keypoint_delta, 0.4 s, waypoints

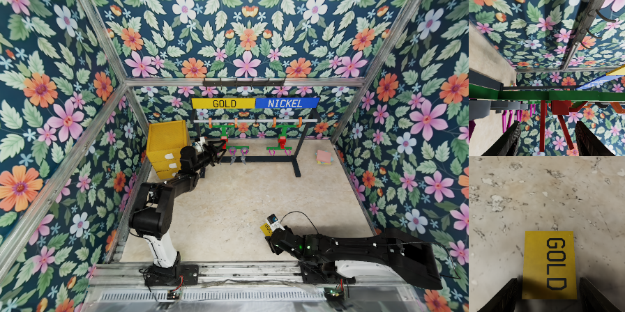R 172 871 265, -32 79 52, 85 -1 53, 62. L -46 644 584, 76 -2 65, 0 -100 -3, 52. Camera 886, 0 77 63, 100 0 0

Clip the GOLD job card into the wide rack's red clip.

R500500500516503506487503487 L500500500500539501500461499
